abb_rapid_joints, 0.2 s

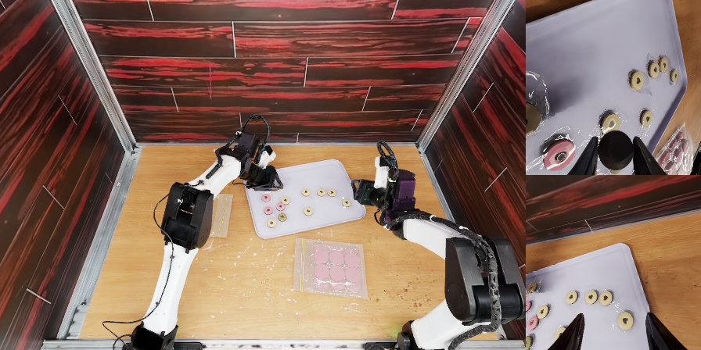R joints 1 91 46 16 -10 14, 447 -254 138, 84 21 -49, 6 -95 -30, 53. L joints -22 142 121 -42 36 -16, 492 7 65, 11 -66 -74, -30 -73 61, 29. Camera -126 52 899, 63 0 -78, 0 -100 0
T_ROB_R: MoveAbsJ [1.4,91.4,46.0,16.4,-10.1,14.5], vmax, fine, tool0;
T_ROB_R: g_MoveTo 53.4;
T_ROB_L: MoveAbsJ [-21.9,141.8,120.5,-42.3,35.7,-15.6], vmax, fine, tool0;
T_ROB_L: g_MoveTo 29.2;

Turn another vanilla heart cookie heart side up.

T_ROB_R: MoveAbsJ [4.6,95.6,48.5,22.6,-9.6,19.4], vmax, fine, tool0;
T_ROB_R: g_MoveTo 54.3;
T_ROB_L: MoveAbsJ [-16.4,137.8,115.3,-33.8,48.0,-43.1], vmax, fine, tool0;
T_ROB_L: g_MoveTo 26.1;
